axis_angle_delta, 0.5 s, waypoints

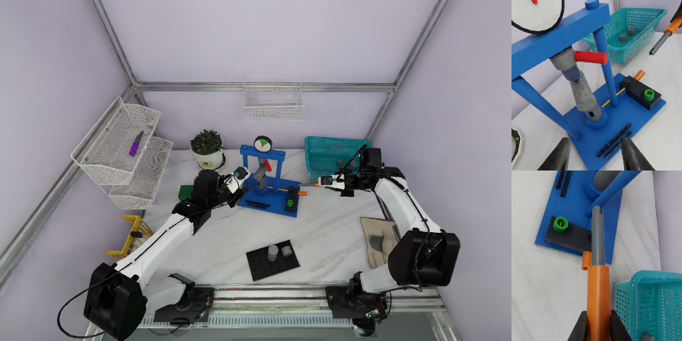R 359 -234 197, 42 52 -74, 88 -2 48, 18. L 331 94 242, 65 -65 -38, -75 -61 -24, 43. Camera -117 57 869, 63 -1 -77, -1 -100 0

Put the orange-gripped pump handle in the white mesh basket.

right position: -1.3 8.9 1.8; rotation: 0.46 -0.70 0.54 14.5; gripper: 0.3
left position: -3.7 1.7 0.3; rotation: 0.70 0.37 -0.61 19.7; gripper: 4.0
